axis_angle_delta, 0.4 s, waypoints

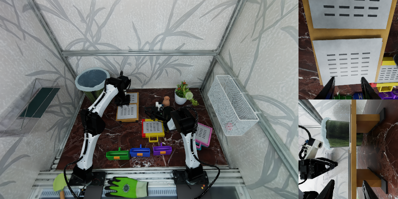R 434 -38 97, 44 90 -2, -3 0 -100, 43. L 433 113 160, 8 -6 -99, 6 -100 7, 41. Camera -116 -58 893, 64 -1 -77, -1 -100 0

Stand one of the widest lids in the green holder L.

right position: 0.2 0.0 0.2; rotation: 0.20 -0.92 0.35 1.3; gripper: 4.2
left position: -1.8 4.5 -2.2; rotation: -0.39 0.80 -0.45 0.4; gripper: 4.2
